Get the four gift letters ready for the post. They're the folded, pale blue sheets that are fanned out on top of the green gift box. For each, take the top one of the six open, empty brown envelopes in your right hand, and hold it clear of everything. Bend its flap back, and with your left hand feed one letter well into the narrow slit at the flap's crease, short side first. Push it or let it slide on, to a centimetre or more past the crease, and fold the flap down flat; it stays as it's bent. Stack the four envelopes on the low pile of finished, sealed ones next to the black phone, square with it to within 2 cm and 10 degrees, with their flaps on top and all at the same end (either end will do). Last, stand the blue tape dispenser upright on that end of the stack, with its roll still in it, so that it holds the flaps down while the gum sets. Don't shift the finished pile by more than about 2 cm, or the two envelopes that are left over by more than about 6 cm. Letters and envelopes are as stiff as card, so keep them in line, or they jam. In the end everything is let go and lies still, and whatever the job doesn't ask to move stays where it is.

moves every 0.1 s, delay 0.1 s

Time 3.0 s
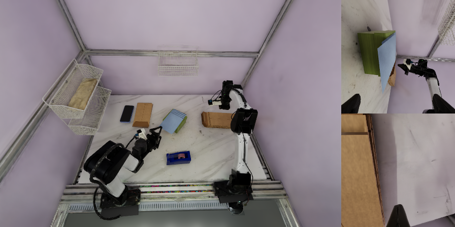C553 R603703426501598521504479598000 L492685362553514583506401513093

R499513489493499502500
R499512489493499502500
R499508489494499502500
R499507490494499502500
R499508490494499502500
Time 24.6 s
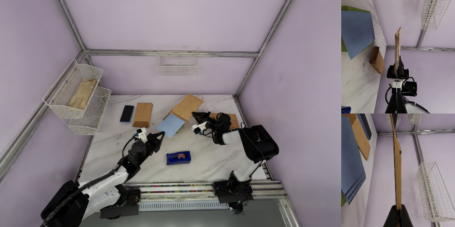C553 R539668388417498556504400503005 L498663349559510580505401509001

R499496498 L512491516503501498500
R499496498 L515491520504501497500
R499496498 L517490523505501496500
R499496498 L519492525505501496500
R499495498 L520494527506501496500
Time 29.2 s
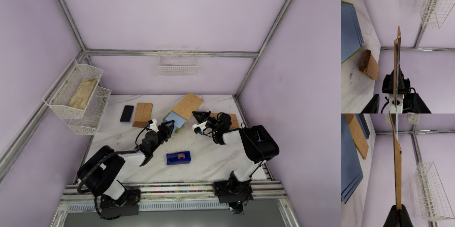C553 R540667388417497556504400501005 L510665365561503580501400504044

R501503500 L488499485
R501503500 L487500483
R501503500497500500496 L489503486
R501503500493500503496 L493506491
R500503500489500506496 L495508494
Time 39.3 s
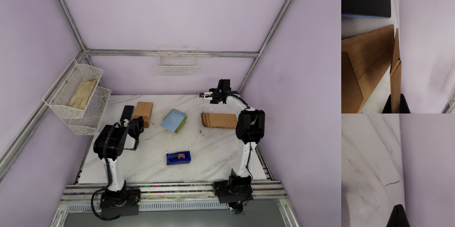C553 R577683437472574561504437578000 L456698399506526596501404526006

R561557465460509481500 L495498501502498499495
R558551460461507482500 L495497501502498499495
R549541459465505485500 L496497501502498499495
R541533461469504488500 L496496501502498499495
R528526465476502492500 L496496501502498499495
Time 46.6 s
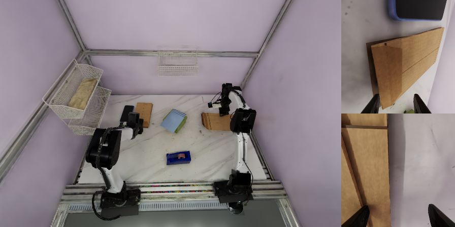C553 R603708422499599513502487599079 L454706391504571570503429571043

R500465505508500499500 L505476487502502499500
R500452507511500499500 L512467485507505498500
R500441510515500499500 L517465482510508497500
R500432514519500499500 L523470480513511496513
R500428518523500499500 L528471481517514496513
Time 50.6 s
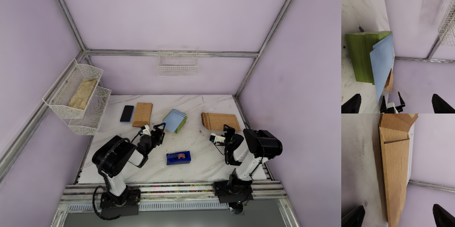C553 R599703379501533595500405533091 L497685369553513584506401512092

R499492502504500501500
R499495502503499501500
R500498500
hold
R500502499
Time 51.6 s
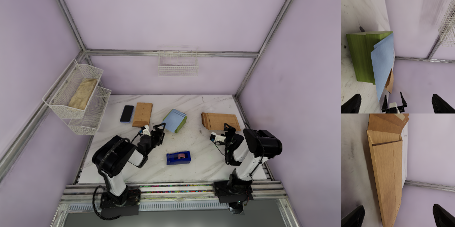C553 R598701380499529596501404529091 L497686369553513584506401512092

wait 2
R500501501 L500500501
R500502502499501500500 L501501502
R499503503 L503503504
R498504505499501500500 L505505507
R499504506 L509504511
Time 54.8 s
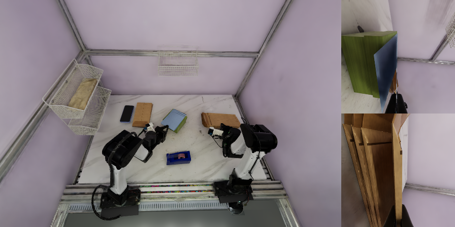C553 R598702391501530596502404530005 L502690376553515583507401514001

R500500499497500500495 L500497499499500501500
R500503497495500500495 L500497498498500502500
R498489498497499500495 L500486498
R497477500499497500495 L500475499
R494466502503493499495 L500465498500501500500
R492464504505490498495 L500462498
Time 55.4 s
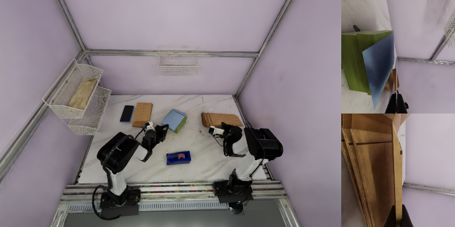C553 R597694391500527596502404527005 L503682376553515583506401513001

R485476503505484496496 L499472493499502501500
R481484502505480494495 L499481489498502501500
R465485504507475493496 L498489484497502502500
R450479506510471492496 L497492479497503502500
R434473508513468492496 L495494473497503502500
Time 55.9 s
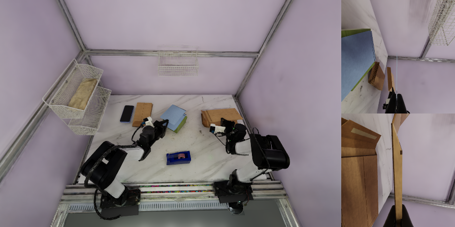C553 R590685393481520596493402519005 L502669373554511583505401510001

R421471508514466492495 L493497468496502502500
R415473504514465491495 L492500464496502503500
R415475501514466491495 L490502461496502503500
R420477496514467492495 L489504460497502502500
R425479492514467492495 L489504459497502502500
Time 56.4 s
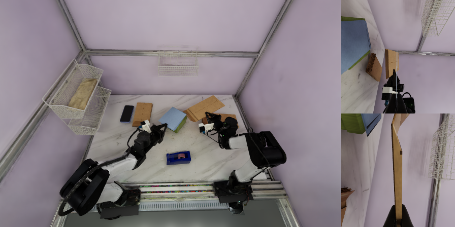C553 R557673395443507582482402496005 L500662359558509581504400508001

R440483489513471493495 L491506466497501502500
R453486486512474493495 L492506473497501502500
R471494488509481494495 L494511485496500502500
R481499490506486495495 L496517492495500503500
R489504494503491496495 L497518497495499503500
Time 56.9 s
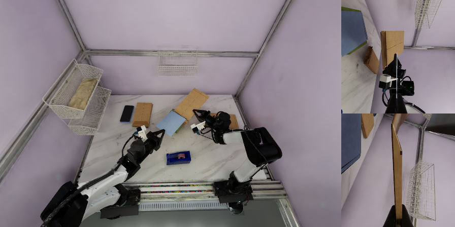C553 R541665391422500563481405477005 L498659349560506580503400505001

R493506497501493497495 L498516498496500503500
R495506499501495498495 L498514498496500502500
R496506500500497498495 L498513498496500502500
R497507501500498498495 L499511498497500502500
R497506501 L499507499
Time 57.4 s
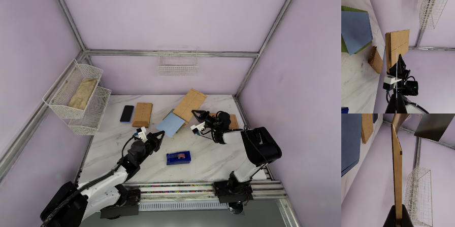C553 R539666390420500560481405475005 L497662348559510580505401509001

R498505501 L499503500
R498503500 L500500500
hold
hold
hold
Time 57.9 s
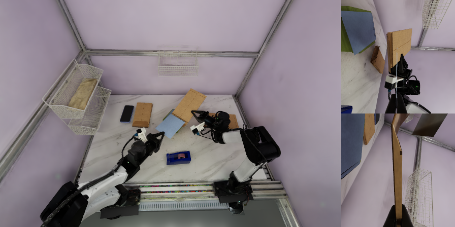C553 R539667390419501559480405474005 L497663348559511580506401509001

hold
R499500500499500501495
R499500500498500502495
R499500500496499504495
R499499500493499507495
R498498500490499510495
R497497500488499513495
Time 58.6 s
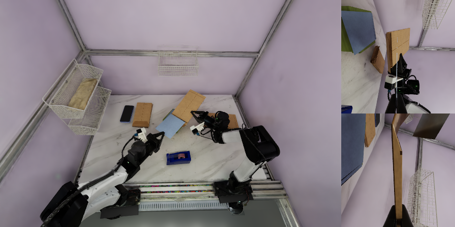C553 R538668390419502558484403480005 L497663348559511580506401510001

R497496499486499514495
R498496499486499515495
R499495499487499514495
R500496500488499513495
R500496499491499510495
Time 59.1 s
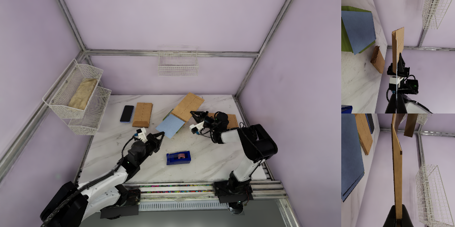C553 R537669390418500557497400496005 L497663348559511580506401510001

R500495499494499508495
R501495499497500505495
R501495499499500504495
R501496499
R501496499
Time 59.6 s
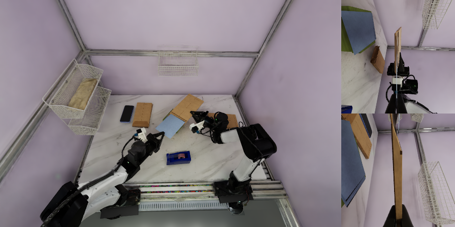C553 R537668390418499557503400502005 L497663348559511580506401510001

R501497499
R501497499
R501497499
R501498499
hold
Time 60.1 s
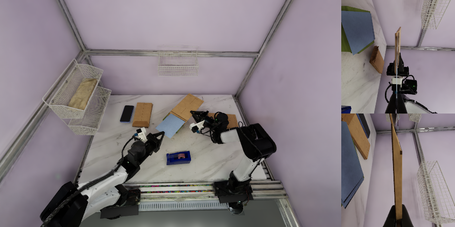C553 R537668390418497557505400502005 L497662348559510580505401509001

L500502500
L500503500
L500503500
L500503500
L500503500
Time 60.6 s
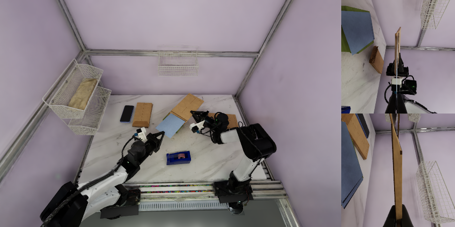C553 R537668390418497557505400502005 L497662348559510580505401509001

L501502501
L501500502500500500500
L504500505
L506498508501500499500
L510497513
L511495515503500498500
L514495519504500497500
R498499499 L516495521505500496500
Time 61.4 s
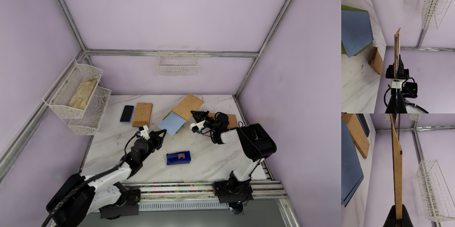C553 R538668391419497558505400503005 L501663353559510580505400508001

R498499498 L518496524505500496500
R497499498 L519497525505500495500
R497498498 L518498524504500496500
R498498498 L517498522504500496500
R498498498 L512498515503500496500
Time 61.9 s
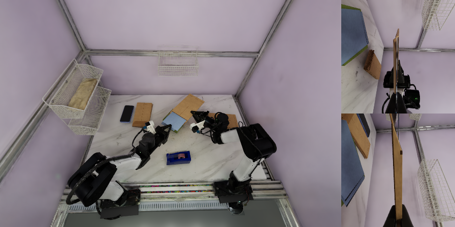C553 R538668390418498558505400503005 L508665363559507580503400506001

R498498499 L508498510503500497500
L504497505502500497500
L503497502
R502499502 L502497501
R502499502 L502497501
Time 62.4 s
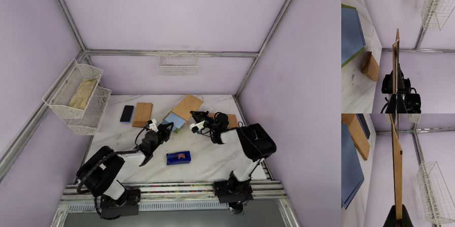C553 R537668390418497556505400503005 L510665365559505580502400504001

R502499502 L502497501
R502500501 L502496501
R502499501 L501496501
R502499501 L501496501
R501500501 L501496500
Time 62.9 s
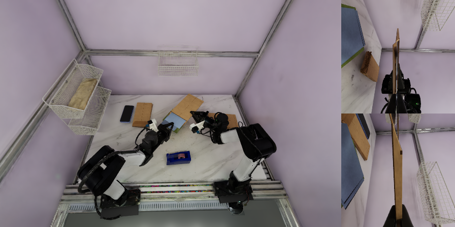C553 R537668390418497557505400502005 L510665366559504580502400504001

L501496500
L501496500
L501496500
L500496500
L500496500501501499540
L500497500501501499540
L500498500501500500530
L499502500500500502506
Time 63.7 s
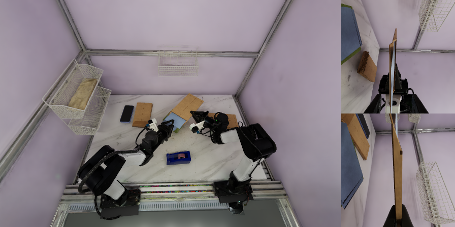C553 R537668390418497557505400502005 L510664366559502581499400503041

L499504500
L499504500
L499504500
L499503500
L498504497
L497503495
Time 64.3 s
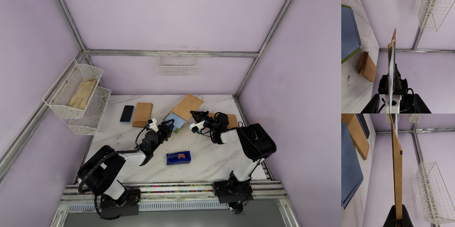C553 R537668390418497557505400502005 L510664366559502581500400503044

L493502489
L488501484
L487502483
R501501500498500500495 L489503486
R501501500493500503495 L494505491
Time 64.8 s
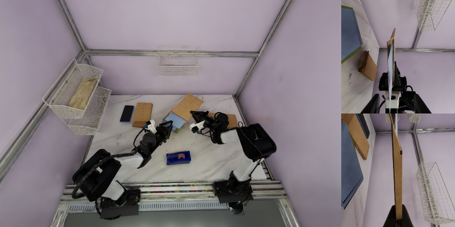C553 R537668390418497557505400502005 L507662362559501581500400502044

R500502500489499505495 L496507493
R499499500478499513495 L497507495
R499497501469499520495 L496506495
R499489501457499529495 L496508495
R500483502450498535495 L496510495498500502500
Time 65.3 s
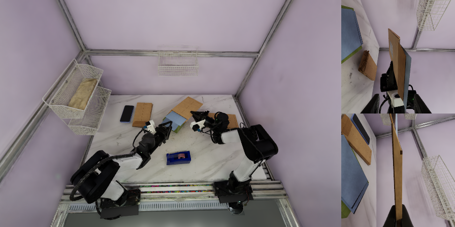C553 R537667389418499557520406527005 L507663362559502581500400503044

R500478503446498538495 L498512497495500504500
R499476503446498539495 L500513499493500505500
R499479503452498534495 L503506505491500507500
R499483503459498529495 L507496511490500508500
R499488503471499521495 L513477519490500509500
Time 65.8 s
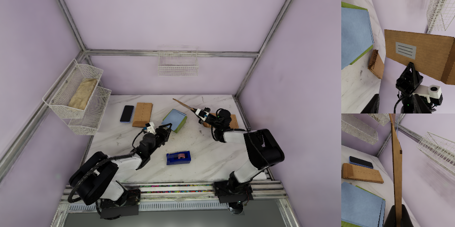C553 R537659389418497557550446568005 L507667362559512580506401510044

R499492503481499514495 L516468522490500510500
R499495503489499508495 L516467523490500510500
R499495503495499504495 L515472521490500510500
R499494503498500502495 L511487516490499509500
R499493503 L508500512490499508500
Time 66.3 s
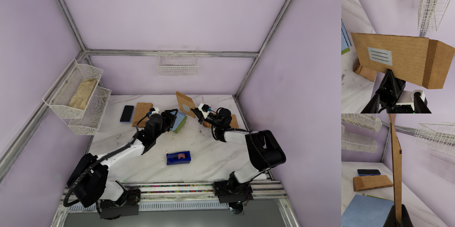C553 R536658389418499558555470578005 L515644373558517579511402513044

R499492503 L504515506491499507500
R499493502 L502517503493500506500
R499496501 L501513501496500504500
L502507502497500502500
L502503503
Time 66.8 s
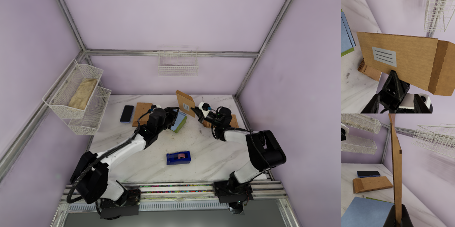C553 R536656389418498558556470578005 L515647373557526578517404520044

L502502503
L502501502
hold
hold
hold
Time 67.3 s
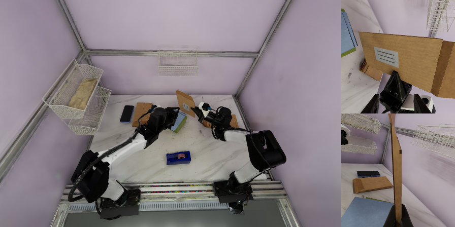C553 R536656389418498558556470578005 L516648374557528577518404522044

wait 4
R500500500508500495495
R500500500516500489495 L500500501500501500500
R500500500528501481495 L499501502
R500500500536501475495 L498501503
R500500500543502470495 L498501503
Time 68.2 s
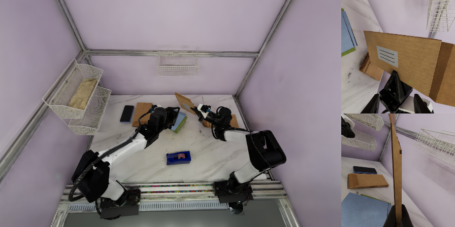C553 R536656389418498557550449570005 L516648374557528577518404522044

R500500500547502467495 L498500502
R500500500545502469495 L498499502
R500500500541502472495 L498499502
R500500500530501479495 L498498502
R500501500522501484495 L498497503
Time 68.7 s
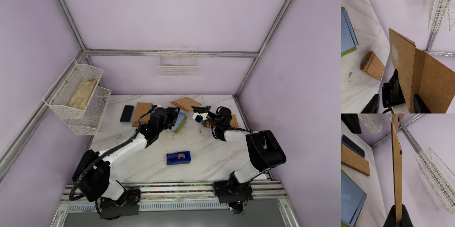C553 R537656390418497557528411537005 L517649374558529577518404522044

R500501500513500490495 L500497505501501499500
R500501499508500494495 L503498507
R500501499504500497495 L508502511
R499501499503500498495 L511504513
L512504515501500499490
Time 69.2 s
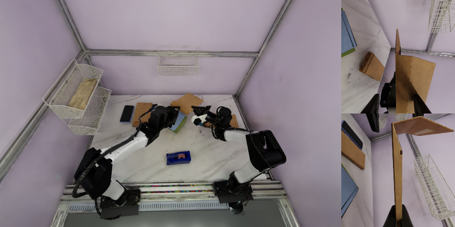C553 R537656390418498557519405523005 L518649377558529576518404523044

L512504515502500499490
L510502512502500499486
L508501509501500499492
L505499504501500499493
L503497502
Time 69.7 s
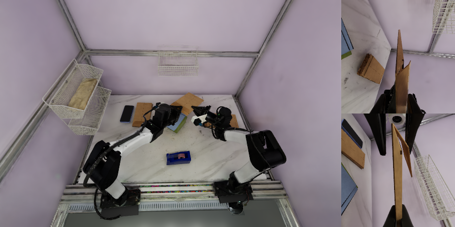C553 R537656390418498557518404522005 L521652382558529576518404523027

L502498500501500499474
L502498500501500500475
L501499500501500500491
L501501500501500500495
L501501500501500501495
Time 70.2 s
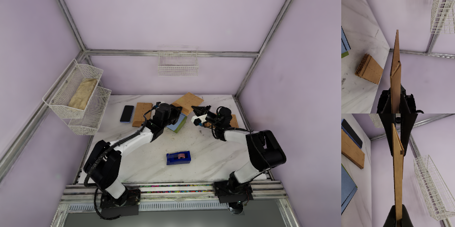C553 R537656390418497557518404521005 L521651382558528576517404522006

R501502499 L501501500501500501495
R500502499
R500502499
R500503499
R501503500 L500502500
R500503499
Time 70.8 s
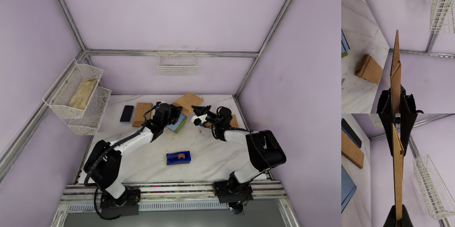C553 R537656390418497558519404521005 L522651382559527576517404521006

R499502499
R499502499
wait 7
R500502500499499500530
R500502500499499500530
R500501500499500500521
hold
R501501502
R501500502 L500501499498500498495
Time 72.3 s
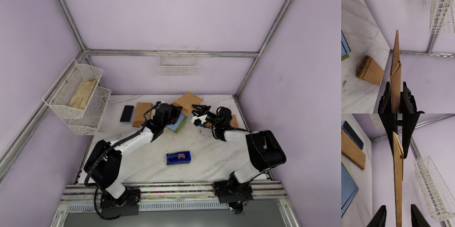C553 R537657389417498556518404522034 L521651383558527577519404520006

R501500502 L496499502499499497495
L492498506500498497495
R501500502 L478496514501496497495
L465494523503493496495
R502502507497502499500 L444500528505488495495
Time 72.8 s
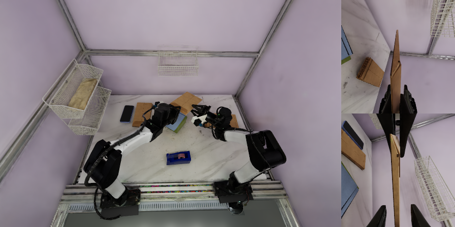C553 R537657389417498556518404522034 L518652385555527579518404521006

R503504512495504497500 L433505528506486495495
R505502526492508495500 L426513521506485495495
R507496539491511493500 L423511517508485495495
R515498555488515490491 L425513511510485494495
R523510565483518487491 L428514508512485494495
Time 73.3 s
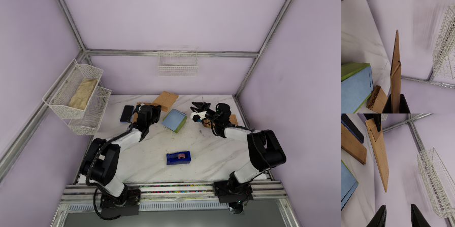C553 R538654399423505563516405527030 L483666395533527591511404525006

R535535569475520484488 L434519507512484495495
R542553567470521482493 L439528507510484496495
R549566556467520480489 L452534506507485496495
R552571547466519480492 L460533506506486497495
R556570533465517479492 L475525507505489497495
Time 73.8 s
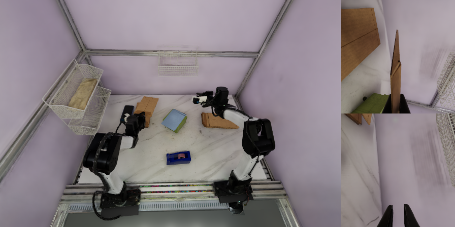C553 R553666426446539575508414551012 L459686396513525596503403525006

R558568524465515479500 L483519507504491498495
R560565510464514479491 L490511506504494498495
R562564499463512479494 L493507504503496499495
R562562485461510480500 L495502503502497499495
R562560476461509481500 L496499502
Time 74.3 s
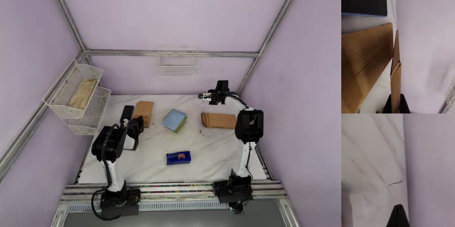C553 R577686436475576560503439579000 L456695397507526596502403526006

R560554468462507482500 L497497502
R557549463463506484500 L497498502
R548539463467504487500 L498499501
R539531465472502490500 L498499501
R526525469478500493500 L498498501
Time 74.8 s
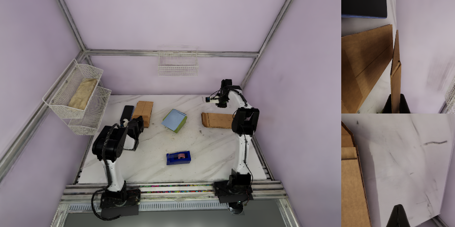C553 R599700430496595531504469595000 L456695398506525597501403525006

R516521475483499496500 L498499501
R507521480486499498500 L498499501
R502521486489499500500 L498499501
R501523488491499501500
R500523489491499501500
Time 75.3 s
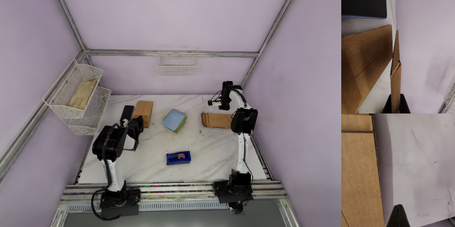C553 R603704425500598520504480598000 L455695398506524597500403524006

R500520491492499501500
R500519491493499501500
R500515492494499501500
R500510492495499501500
R500510492495499501500
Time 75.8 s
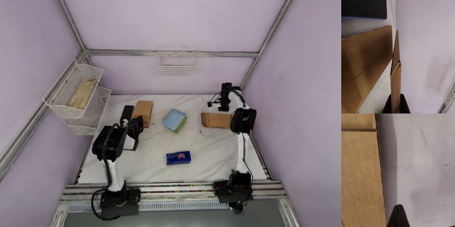C553 R603707424500599517504483598000 L455695398505524597500403524006

R500510492495499501500
R499510492495499501500
R499510493495499501500
R500508494496499501500
R500505497
hold
R499496502
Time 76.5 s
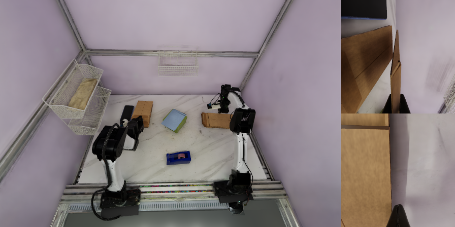C553 R603711422500599512503488599000 L455695398505524597500403524006

R499496502
R498497502
R498497502
R499497502
R499497501
R499498501
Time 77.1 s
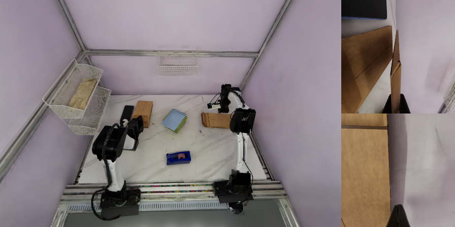C553 R603710422499599512503488599000 L455695398505524597500403524006

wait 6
R500499500500500500540
R500499500500500500540 L499500501
R500500500500500500540 L498504500
R500501499500500500535 L498508500500499500495
R500501499500500500527 L498510500
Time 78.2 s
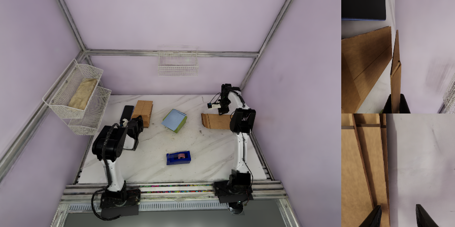C553 R603710423499599513503487599063 L454695398505524597500403524006

R500501499500500500510 L499512499
L499510498499499500495
L499508498498499500495
L499510497495500500514
L499513496492500500507
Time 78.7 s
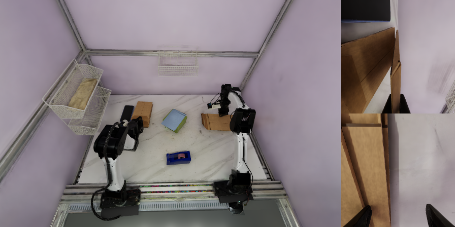C553 R603710422499599512503488599073 L454697398504525597500403525008

L499515495488500501517
L500515495486500500509
L501511495484500500519
L501508494484500500513
L501508494483500500515
